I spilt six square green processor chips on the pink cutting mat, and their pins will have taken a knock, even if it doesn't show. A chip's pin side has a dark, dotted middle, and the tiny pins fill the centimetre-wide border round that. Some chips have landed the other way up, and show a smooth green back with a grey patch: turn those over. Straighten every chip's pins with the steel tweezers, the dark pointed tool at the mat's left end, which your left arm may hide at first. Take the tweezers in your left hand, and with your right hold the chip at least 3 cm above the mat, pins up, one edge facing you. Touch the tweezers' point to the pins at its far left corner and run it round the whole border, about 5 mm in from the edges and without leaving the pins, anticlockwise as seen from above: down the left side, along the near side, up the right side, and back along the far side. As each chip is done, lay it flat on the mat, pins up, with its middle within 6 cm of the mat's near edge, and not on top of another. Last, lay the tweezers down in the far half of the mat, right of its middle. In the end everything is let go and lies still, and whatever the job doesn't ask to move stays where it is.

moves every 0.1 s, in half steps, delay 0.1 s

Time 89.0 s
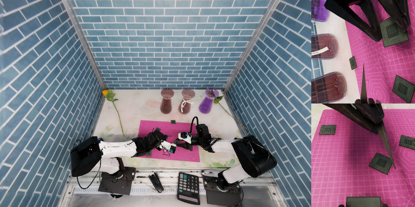C551 R534712340413547513513497599035 L518700342562557554474580446007

R499502471489492501490 L490544458488514515494
R500504478491496500490 L485530474491508513494
R502506486493498499490 L483526484495504512494
R502506490 L483524484495504512494
R501506493 L484522486496504509494
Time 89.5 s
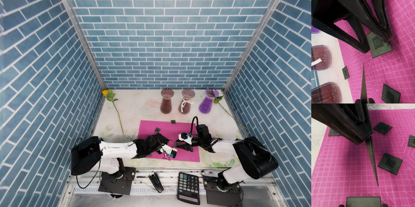C551 R534711337412547508510501599035 L519702339563560550469578445007

R502504495 L484522486496504509494
L485522488496502509494
L485522488496502509494
L485522488496502509494
L487518491497502508494
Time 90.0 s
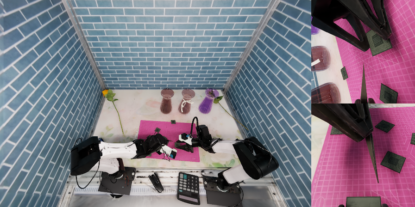C551 R534712337412547508510502599035 L518703338562561548467577445007

L491512496
L496506497
hold
hold
hold
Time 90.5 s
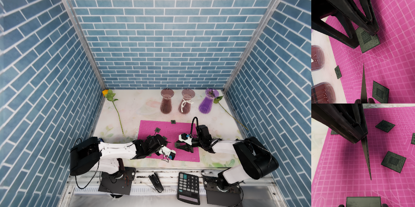C551 R534712336412547508510502599035 L517705337561563547465575444007

hold
R487500491501494502490 L504498496
R476500479503488501490 L509496491502504499494
R471500474503486501490 L509500487503506501494
R474502475502488499490 L506502486501506502494
R484502486502492499490 L504504489
R489502492 L500506491500502504494
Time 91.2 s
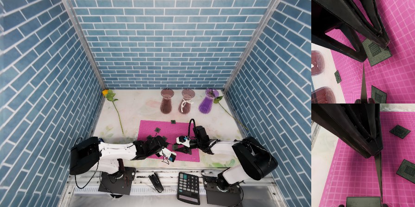C551 R530712331412547501502501600035 L518705334563564545463575445007

R495500498 L499504494
L496504497500500504494
R501498511 L494506501500500504494
R504496516504504503490 L490510503499498507494
R504496516 L492506502501498506494
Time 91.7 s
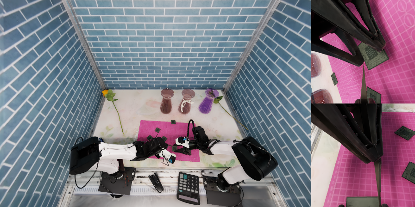C551 R529712330412547500500501600035 L518706332562565544460574445007

R503496514 L494506501
R505496515504504503490 L496504497500500504494
R507496519501506502490 L499504494500502504494
R508496521503506501490 L502504490500504504494
R508496521504506503490 L503504487
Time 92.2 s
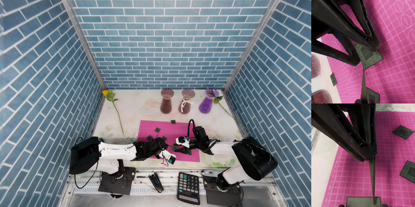C551 R530712331412547501502502600035 L518706331562566543459574446007

R508494521504506503490 L503504487500504504494
R508494521504506503490 L503504487500504504494
R501494511504502503490 L501504493
R494494501504498503490 L501502497
R486494494504494503490 L502502495501502502494
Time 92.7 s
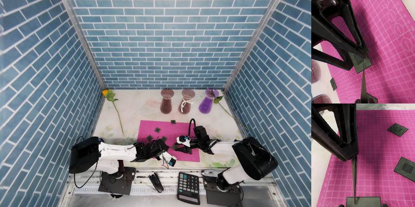C551 R531712333412547503504502600035 L519706329563566541458574447007

R484494490504492503490 L505502488501504502494
R479494486502490504490 L507502483501506502494
R479494486502490504490 L507502483501506502494
R480494483502490504490 L505502484501506502494
R479494481502490504490 L505502484501506502494
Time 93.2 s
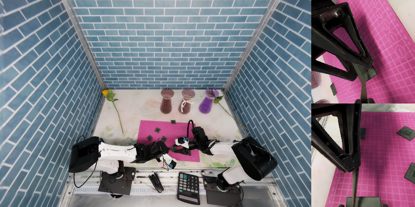C551 R528712329412547498498501600035 L520706325565566538455574449007

R486494489502492504490 L503502496501502502494
R489494496 L496500511501496502494
R494494501 L494502519501494502494
R492494497501496502490 L492502520501494502494
R489494496 L490502525501492502494
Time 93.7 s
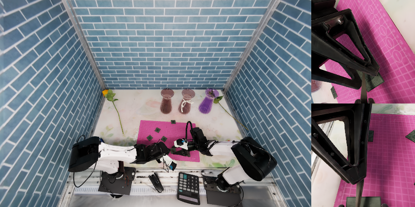C551 R526712327412547495495501600035 L520706325565566538455574450007

R489494496 L490502525501492502494
R492494497502496504490 L490502525501492502494
R492494497 L489502523499492503494
R496494506 L491502518499494503494
R502496513501502502490 L494504514499494503494
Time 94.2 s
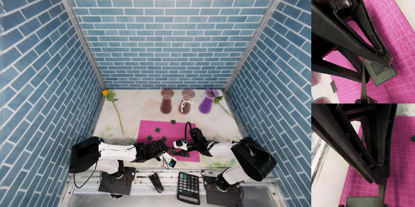C551 R525712325412547493493501600035 L519706328564566540457574448007

R506494521501506502490 L489504519502492504494
R511494526501508502490 L486504525502490504494
R513494529501510502490 L484504531502488504494
R515494530501510502490 L484504531502488504494
R515494530501510502490 L485504528502488504494
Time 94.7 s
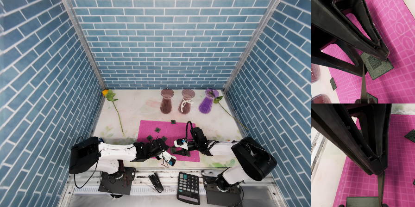C551 R527712328412547496496501600035 L518706330563566541458573446007

R516494532501510502490 L485504528500488504494
R511494526502508504490 L488502524502490504494
R508494521502506504490 L490500521501492502494
R518496531501510502490 L500484531505490493494
R531498543501518502490 L507468546508486485494
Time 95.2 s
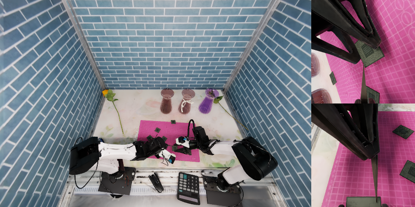C551 R530712331412547501502501600035 L517706333561566544460573445007

R527498536501514502490 L507474532505490488494
R514498518499506503490 L511484512503496492494
R503498505 L509490504
L509490504
L508490507
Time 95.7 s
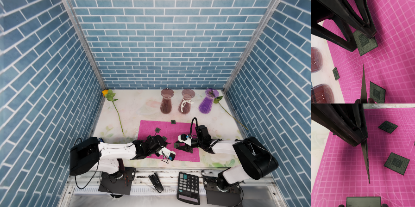C551 R533712335412547507509501600035 L517705335561564546464575444007

L508490507
L506490508
R500500504 L508490507
R500500504 L508490507
R500500504 L507490505
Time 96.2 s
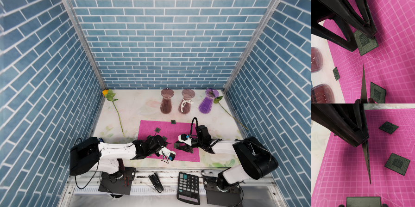C551 R533712335412546506508502600035 L517705336562564546464575445007

R500498504 L505494506
R498498505 L504496504
R497498504 L502496504
R497498504 L502496504
R497496504 L503496501
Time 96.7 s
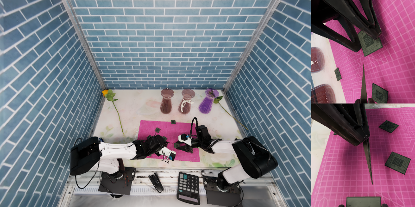C551 R534712335412546506508503600035 L517705336562563547465576444007

R499496503 L503496501
R499496503 L503496501
L501496502
hold
hold
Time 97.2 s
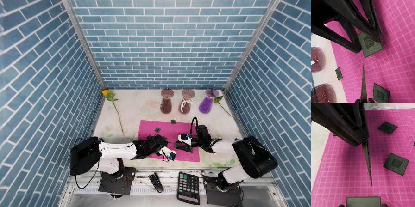C551 R533712336411546506508502600035 L518704336562563547466576445007

hold
L502462526507494487494
L504422552511486474494
L497372569519480459494
L490336573526478449494
R479504506502508499490 L474320560529480447494
R455508514505514502490 L463322550530482449494
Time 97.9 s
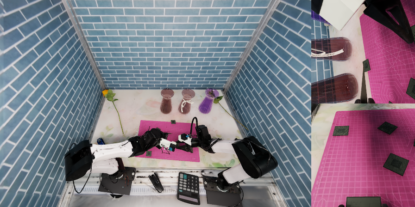C551 R533712336411546507509502600035 L517683347567542561490586451007

R424510505504516504490 L457366535524484463494
R408518495503518505490 L456408524517486476494
R399512495504518507490 L463440516512490485494
R394502504507518510490 L464450518510490488494
R406500510507518510490 L477466512507492492494
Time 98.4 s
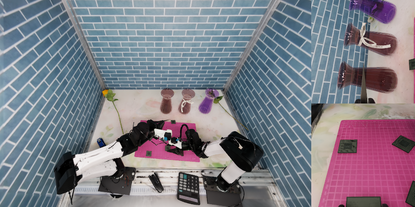C551 R514716330411545505507501600035 L509664353567522571512591461007

R415498514507516510490 L488478506506496495494
R432500512506516508490 L495488503
R444506508505512506490 L496492502
R459510507503512505490 L496492502
R471512508503510505490 L496492502
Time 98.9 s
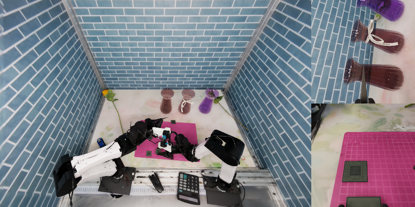C551 R501718328410543507507500600035 L508662354566520572514592462007

R485512510502510504490 L496492502
R492512511501508502490 L497492499
R497508513503508501490 L497494499
R497508513503508501490
R498510510502508499490
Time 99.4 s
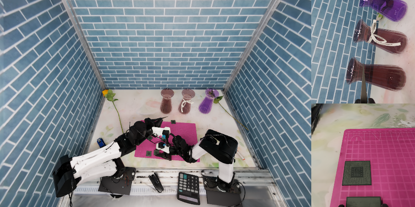C551 R499721327411544507508501600035 L508661354566518573515592464007

R500512509502508499490 L502504499
R505510506502506499517 L502506499
R511508504501504497517 L502506499
R502498508503506501516 L502506499
R492488511504506504500 L500506500
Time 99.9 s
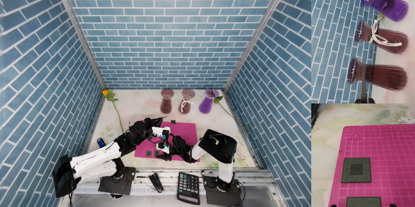C551 R499723327411545507508502600050 L508660354566517573515592464007

R490474512506506508500 L502506499
R490458516509508509500 L502506499
R531458529503520501500 L500506500
R572462544495534491500 L500506500
R604474559492558488500 L502506499
R619494572489578488500 L500504500
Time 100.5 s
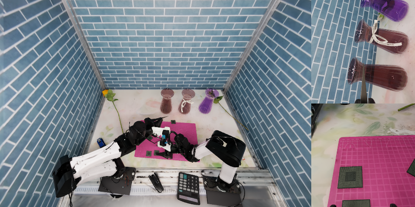C551 R503715331411543514515500599051 L508660354566517573515592464007

R613510564489582488505 L500504500
R609510564490582489505 L500504500
R586504559497564495500 L500504500
R567502558502548499500
R538510544502530499500
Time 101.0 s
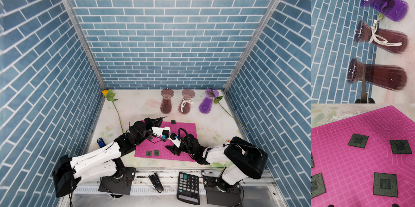C551 R521713342426549547554501584055 L508661354566518573515592464007

R513514529502516499500
R500514518502510499500
R496506518504508503500
R495490521507508505500
R496484522508510507500
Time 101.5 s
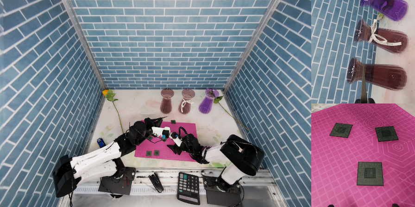C551 R523717344429552548557502582055 L507661354566518573515592464007

R497484520507510505500
R498486519507510505500
R498486519507508505500
R499488516505508506500
R498488514504506504500
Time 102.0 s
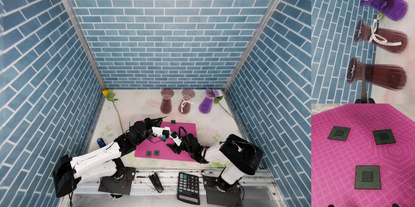C551 R523716345430551550558501581055 L507661354566518573515592464007

R499490512504506503500
R501494506
hold
hold
hold
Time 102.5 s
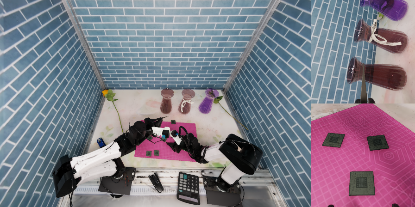C551 R523715347430549553561500580055 L507661354566518573515592464007

R501502497
R501502497
R501502497
R501502497
R501502497
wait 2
R481502512502500504500
R462502526505500506500
R448508535506500508500
R447504541509500509500
R461506533508502507500
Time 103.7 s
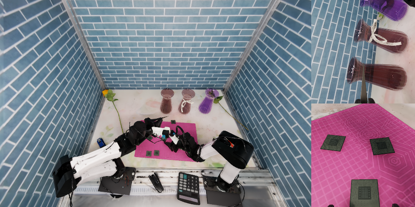C551 R518718349430549552559501580055 L507661354566518573515592464007

R474508524505502506500
R487510513502502504500
R495510507500502500500
R496506506
R498506505
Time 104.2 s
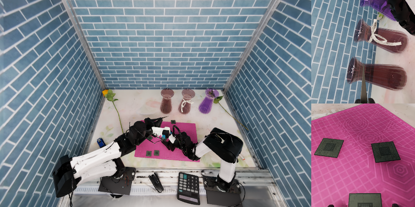C551 R514721352429548552559500581055 L507661354566518573515592464007

R497510504500502500500
R499512503
R499510503499502498500
R500510504
R501512502
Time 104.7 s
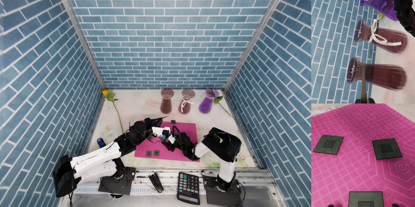C551 R514723352429548552559500581055 L507661354566518573515592464007

R501516502496502497500
R503520501
R504524500496502496500
R506522499495502494485 L492558506491502518494
R507522496495502494485 L482614514483502538494
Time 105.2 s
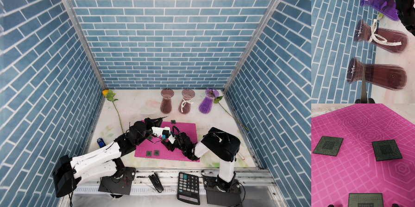C551 R514723352429547552559500581049 L507661354566518573515592464007

R507520496495502494485 L471666513474504551494
R508516498496502496493 L465688502471508557494
R500498496499498498462 L467680479469516554494
R492482493500492500465 L472664463468520548494
R499476476496466497466 L493624443474530538494
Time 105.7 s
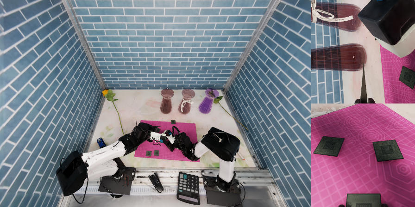C551 R513723352429548551559501581035 L500695355556552564484583447007

R506470459495442494466 L509594430480538531494
R515466454496428497466 L517560433483534520494
R520470452497422499490 L519540436484530513494
R520484447496424500490 L519506463492518502494
R520490447494428501490 L521478485499510494494
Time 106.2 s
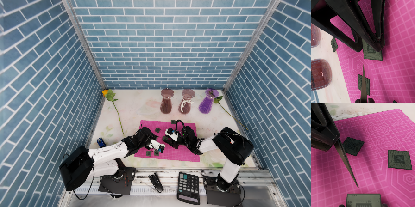C551 R516716349416548525529501596035 L501707346558565549466574443007

R521482458496450502490 L517474494502506495494
R519472468499470503490 L516476492502504495494
R515478472499484503490 L514478493502504495494
R507486478499490503490 L512480496
R507500483496492500490 L511482499
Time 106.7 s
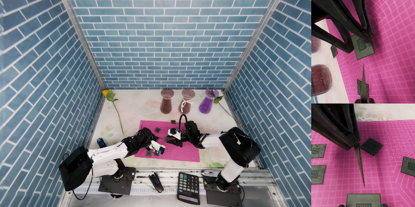C551 R518712346412546511512499599035 L502706345560564548465575444007

R508506485493494499490 L511484499
R508506485493494499490 L511484499
R509504487493496499490 L509484500
R506502490496496500490 L506486499
R504500491 L504492498
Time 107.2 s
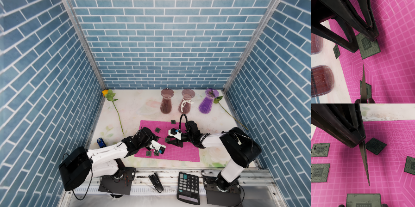C551 R519712345412547508510501599035 L503704345561562548466576445007

R502500495
R501498497
R501500497
hold
hold
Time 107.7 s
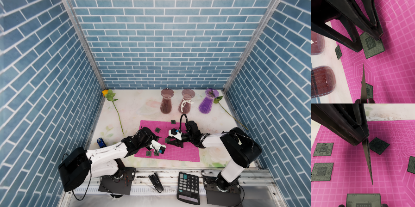C551 R519712344412546507509502600035 L503704344562563548466576444007

hold
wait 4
R489500492502498499490 L501502497499502503494
R479500481502494499490 L502506495
R478500478502492499490 L502508490498504505494
R478500478502492499490 L501512488498504505494
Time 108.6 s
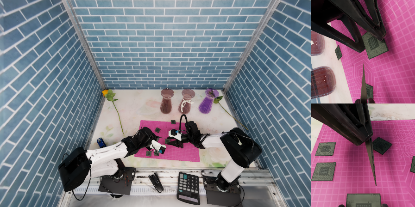C551 R518712342412547505506502600035 L504703344562563547466576444007

R485500488 L497514490496502506494
R489500492 L495514491496502506494
R492500497 L493514495497500508494
R493500499 L493514495497500508494
R498496510 L490516494497500508494
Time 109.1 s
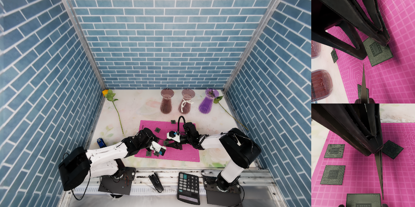C551 R516712340412547502504502600035 L504705342561565545463574444007

R502494517505504502490 L488518495496500509494
R502494517505504502490 L489516496497498508494
R500494513 L492514497498500505494
R501494515503504501490 L496510496
R505494518503506501490 L499508494500502504494
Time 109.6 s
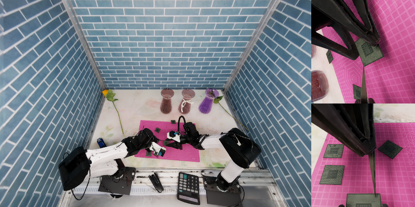C551 R517712340412547503504502600035 L503706341560567544461572443007

R506494521503506501490 L502508490
R506494521503506501490 L502508490500504504494
R506494521504506500490 L502508490
R506494521505506502490 L500508491500504504494
R498494510504502503490 L499508494
